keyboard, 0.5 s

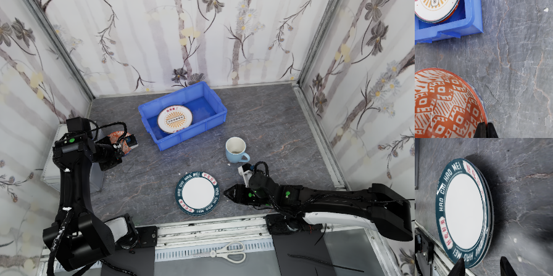R 65 852 311, -75 60 28, 65 75 13, 30. L -330 719 414, 24 86 44, 40 33 -86, 3. Camera 913, -2 83 56, 100 2 0

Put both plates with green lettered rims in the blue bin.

L> a1 f2 x3
